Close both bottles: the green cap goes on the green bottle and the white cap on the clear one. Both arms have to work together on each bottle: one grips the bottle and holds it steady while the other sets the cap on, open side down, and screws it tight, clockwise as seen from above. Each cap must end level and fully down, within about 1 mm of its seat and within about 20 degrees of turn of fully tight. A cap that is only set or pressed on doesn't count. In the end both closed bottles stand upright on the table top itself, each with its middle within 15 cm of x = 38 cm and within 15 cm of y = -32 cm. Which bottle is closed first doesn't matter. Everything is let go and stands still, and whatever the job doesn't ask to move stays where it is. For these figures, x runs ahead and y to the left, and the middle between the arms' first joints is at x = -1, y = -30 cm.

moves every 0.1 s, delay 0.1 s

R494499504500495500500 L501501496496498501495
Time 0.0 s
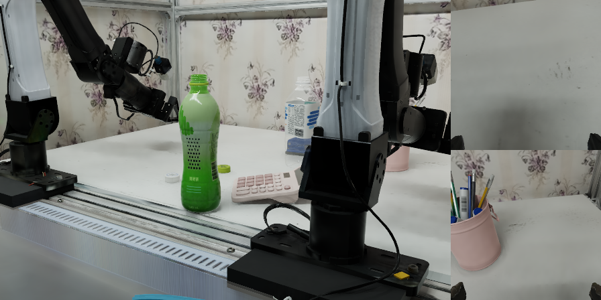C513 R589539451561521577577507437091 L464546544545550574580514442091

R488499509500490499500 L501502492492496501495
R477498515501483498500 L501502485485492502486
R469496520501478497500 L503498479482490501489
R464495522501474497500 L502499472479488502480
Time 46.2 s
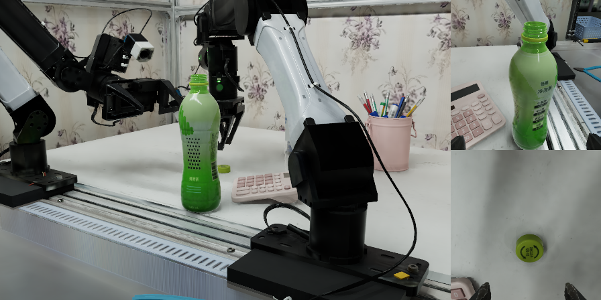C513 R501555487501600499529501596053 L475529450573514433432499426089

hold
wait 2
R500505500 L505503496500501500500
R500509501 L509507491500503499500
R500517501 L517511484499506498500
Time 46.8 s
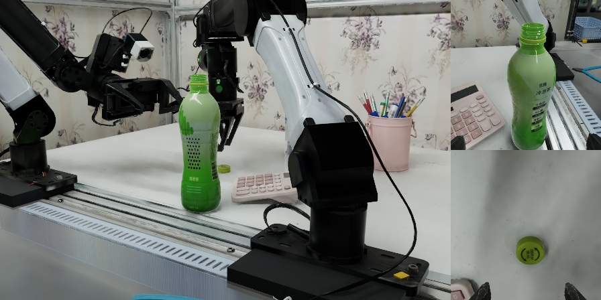C513 R501555487501600499528501596053 L476529449571514431431499428089

R501524500 L523514480499506497500
R501525500499500500495 L527510478500506494500
R501523501499500500495 L530503478501505490500
R500514501 L526490489502501487500
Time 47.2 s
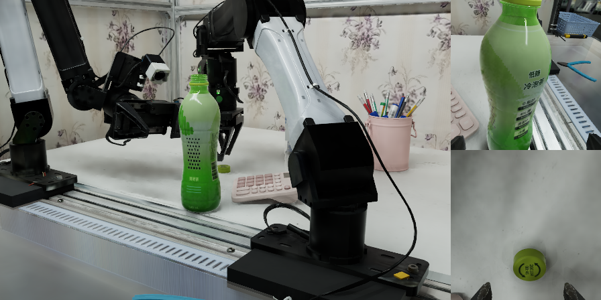C513 R501561487501600498528501596051 L480539440561516423423489437089

R501511501 L526488490501500487500
R501510499 L523489490501500489500
R501511498 L523495487500501492500
R502509498 L517495492500500494500
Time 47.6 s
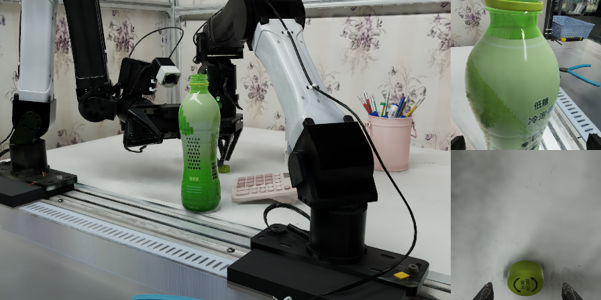C513 R501564488501600499528500596049 L486539434558511420420495441089

R501508498 L515495495500499495500
R502507497 L513496495500498496500
R502507497 L514498494500499497500
R502507496 L512499496
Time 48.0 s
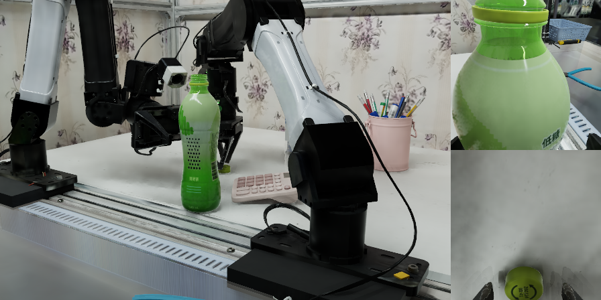C513 R500565488501600500528500596049 L489539431557509418418497443089

R502506497 L510498500500498498500
R502505496 L507498502501497498500
R502505496 L506499503
R502505496 L505499502
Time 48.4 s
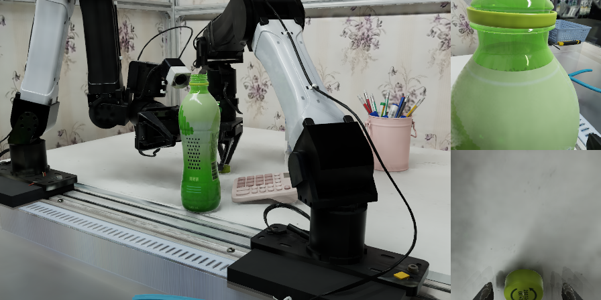C513 R500566488501600500528500596049 L491538430556509418418498443089

R502504496 L505499502
R502503497 L504499502
R501502498500500500490 L503499502500499499490
R501500500500500500490 L501500501500500499490
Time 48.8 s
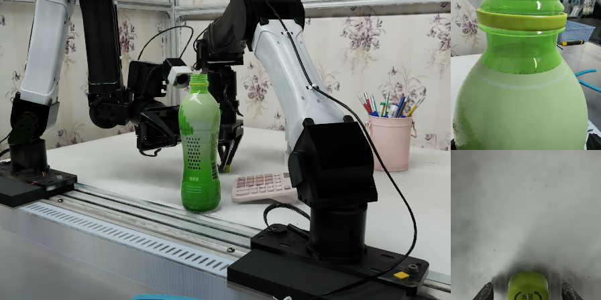C513 R501567487501600498528501596047 L492538430558509419419498442088

R501499500500500500481 L500500501500500500481
R500497502501500501481 L500500501500500500481
R500497502501500501481 L500500500500500500481
R500497501501500500481 L500500500500500500481
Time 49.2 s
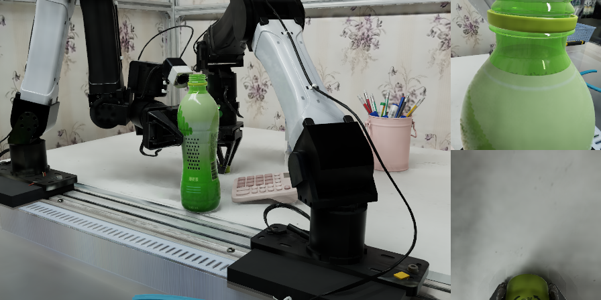C513 R501568487501600498528502596029 L492538430558508419419499442062

R500497501501500500490 L500500500500500500481
R500497501501500500490 L500501501500500500481
R500497501501500500490 L500501500500500500490
R500497501 L500500500500500500490
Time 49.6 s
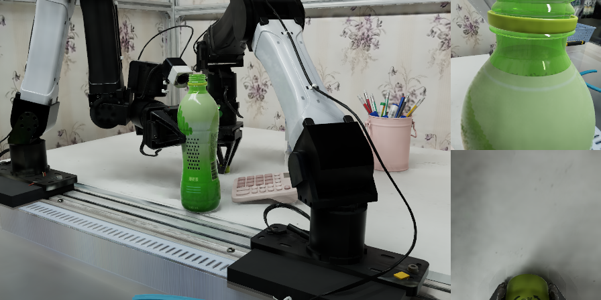C513 R501568487501600498528502596029 L492538430558508419419499442054

R500491501 L500494499500500500490
R500485501 L500488500
R500486501 L500489500
R500486501 L500491500
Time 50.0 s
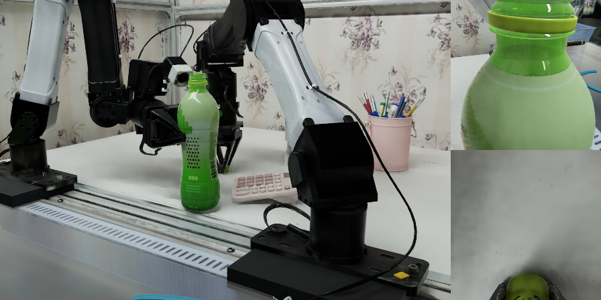C513 R501567487501600498528502596029 L492537430558508419419499442054

R500489500 L500497500
R501490499
R500490500 L500498501
R500490500 L500497500
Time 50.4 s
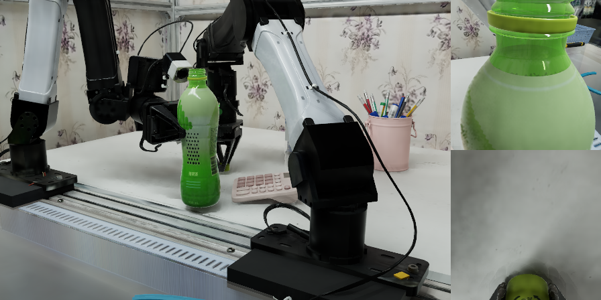C513 R501567487501600498528502596029 L492536430558508419419499442054

R500490501 L500497500
R500492501 L500497500
R500494500
R500495500
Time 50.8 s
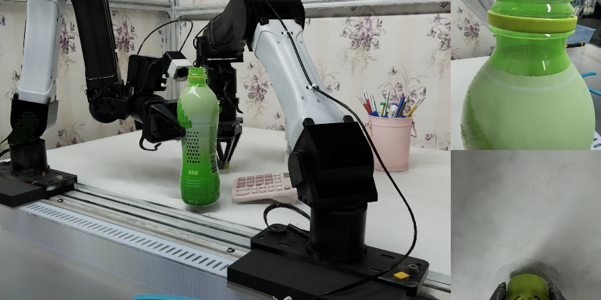C513 R501565487501600498528502596029 L492536430558508419419499442054

R501497501
hold
hold
hold
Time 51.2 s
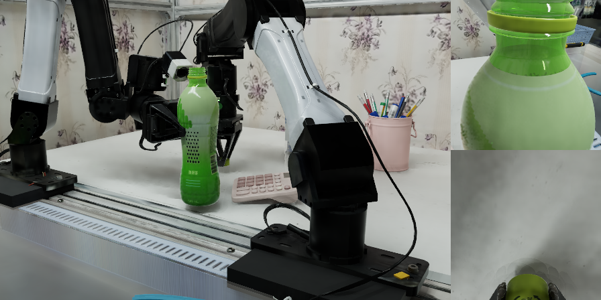C513 R501564487501600499528501596029 L492535430558508419419499442054

R500488501 L501489505500499500490
R500474503 L501478510500497500490
R499472515505501502490 L501471521501494500490
R499480524509502504490 L501474531501491502490
R500493528510502505490 L500483536500489505490
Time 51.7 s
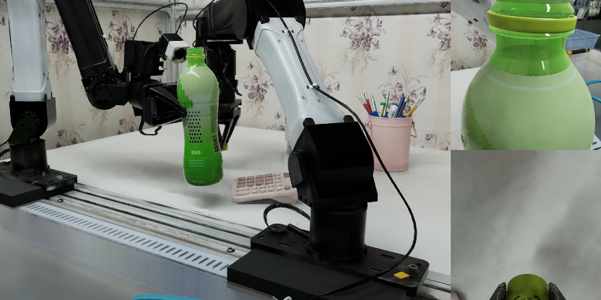C513 R500555491499600504528496596029 L492526434562506422422503438054

R500499523508502504490 L498496524499494507490
R498496531512502506490 L503501525500494505490
R495495536514502507490 L508501529502493502490
R494492543516502508490 L512495538504490499490
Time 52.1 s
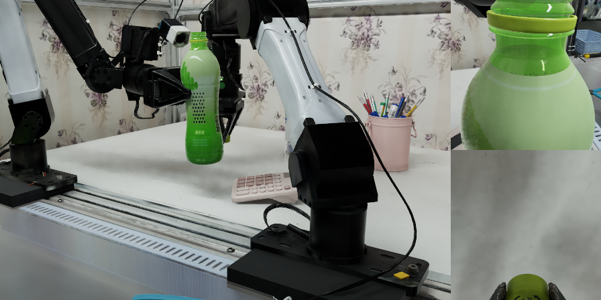C513 R501553498497599513530489595029 L494522446572508431431502428054

R494493536514501507490 L509495527504493498490
R496493538514501507490 L511497526505493497490
R497497537514501506490 L514500529506492497490
R496493543516501507490 L520501539507489496490
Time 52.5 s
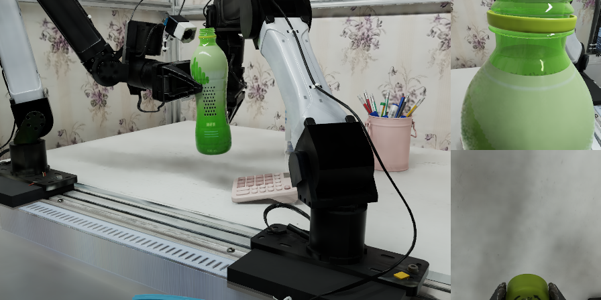C513 R501548506492596526532478592029 L497520454578508437437506423054

R496497536513501506490 L517504530505492497490
R496495537514501506490 L518509529506491499490
R497497538514501506490 L521511531507490499490
R498494543516501507490 L526510539508487499490
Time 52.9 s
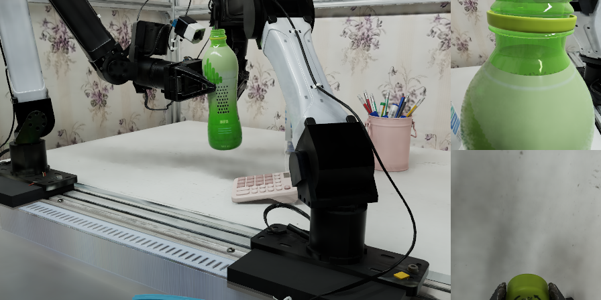C513 R501542515489591539535467588029 L502520463583509446445512417054

R498497537513501506490 L521510531506489500490
R499494536514500506490 L520515529506489502490
R499492536515499505490 L522520529507489503490
R499486539517499505490 L527525536507487505490
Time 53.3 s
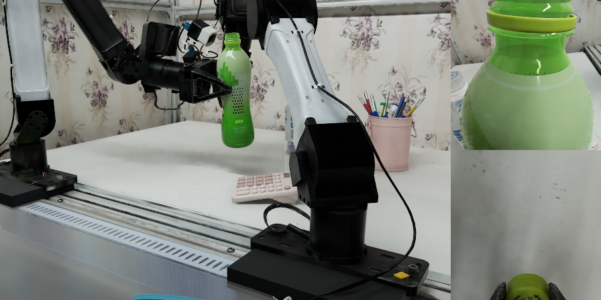C513 R502536523486585551538457582029 L509522472589512456454518413054

R499489533514499504490 L520522529506489504490
R499481530515498503490 L514524524505491504490
R500478526514498501490 L511527520505492503490
R501471525516497500490 L513532522505492503490
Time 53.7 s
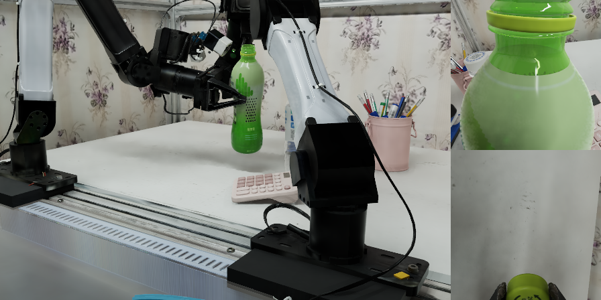C513 R504528529484577561538448576029 L515528480592518466463521410054

R500473522514497501490 L510525518504494502490
R501471512512496498490 L507516513504496500490
R500464502510495496490 L505508508504498497490
R500453495510494494490 L504510506503499497490
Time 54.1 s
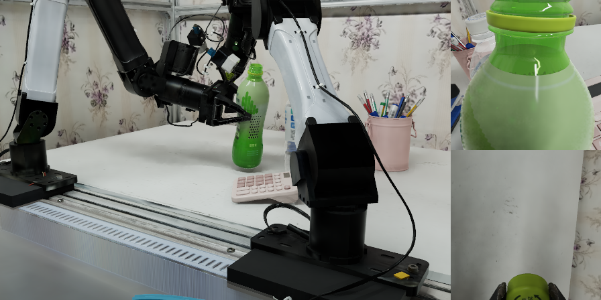C513 R505522532483573567533441573029 L517536484593522472467521408054

R500454496510496495490 L503510505502499498490
R502456487507495493490 L502507504
R501465477502495490490 L501503503
R500471469499493488490 L501504502
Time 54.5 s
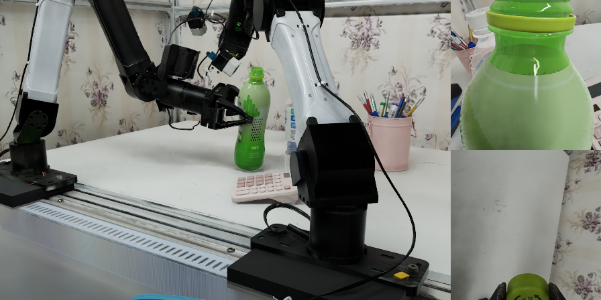C513 R505511529484570570526435571029 L518538484594522472468522408054

R498478475499494490490 L500505502
R498480471498493489490 L500505502
R501483468496493488490 L499503501
R503484463494492486490 L499503501
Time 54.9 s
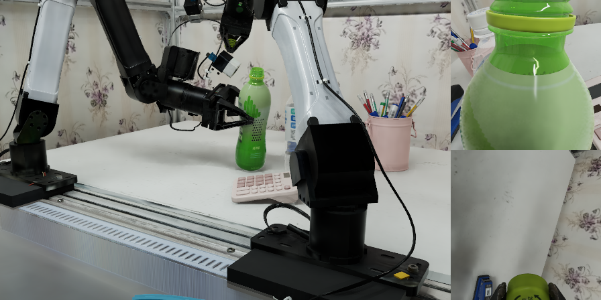C513 R506503519486574566514436575029 L518538485594521473468524408054

R505484459494490486490 L499503500
R506486456493489485490 L499503500
R507492459492489486490 L499503500
R508501460490488486490 L499503499
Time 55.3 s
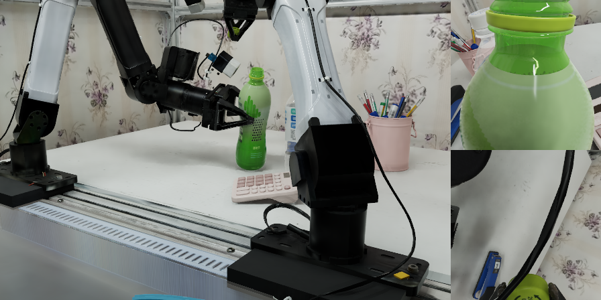C513 R508496506490579560499440580029 L518538485594520473468524408054

R510510460487487485490 L499503499
R508513469489489488490 L499503499
R511517468488487488490 L499502499
R512520469487486489490 L499503499
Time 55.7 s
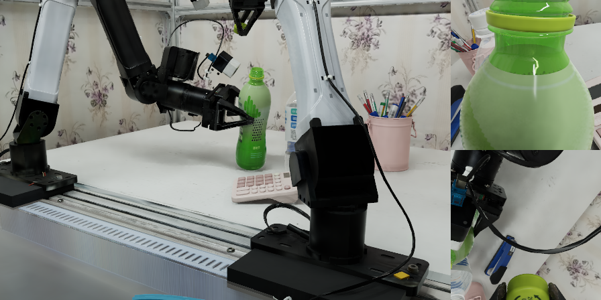C513 R510496494493586550482450585029 L518538485594520473468524408054

R511518477489488491490 L499502499
R510517480490488493490 L499502499
R511517482490489494490 L499502499
R509518481490490495490 L499502499
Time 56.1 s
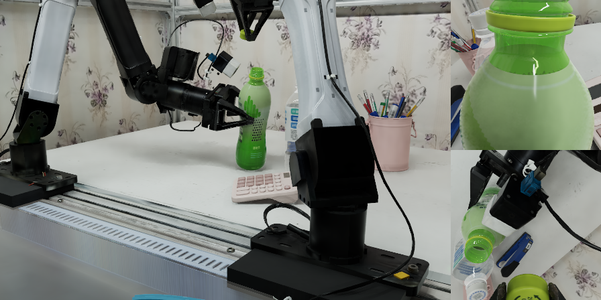C513 R514499485496592540468461586029 L518538485594520473468525408054

R507515484491491496490 L499502499
R503512488493493498490 L499502499
R501513493495494499490 L499502499
R501515495496495500490 L499502499
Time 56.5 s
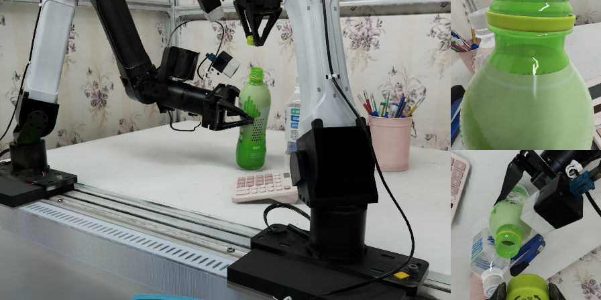C513 R516501480497595532459470586029 L518538485594520473468525408054

R500516497496496500490 L499502499
R500513501498497500490 L499502499
R499512503499497500490 L499502499
R499513503499497501490 L499502499
